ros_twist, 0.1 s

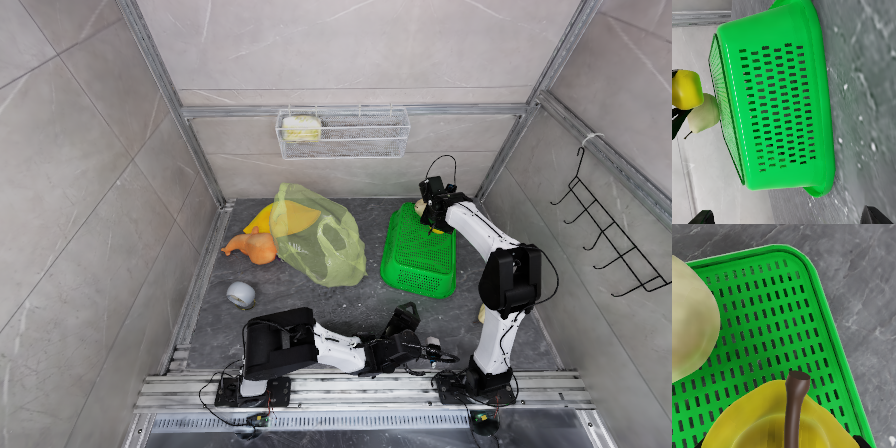R 479 -286 160, 46 -39 -80, -54 -83 10, 60. L 179 -132 105, 77 -52 -37, -30 22 -93, 67. Camera -123 76 883, 64 0 -77, -1 -100 0

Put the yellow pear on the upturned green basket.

right_twist: {linear: {x: -0.002, y: 0.071, z: -0.026}, angular: {x: 0.00, y: 0.00, z: 0.00}}
right_gripper: {position: 0.055}
left_twist: {linear: {x: 0.000, y: 0.000, z: 0.000}, angular: {x: 0.00, y: 0.00, z: 0.00}}
left_gripper: {position: 0.068}
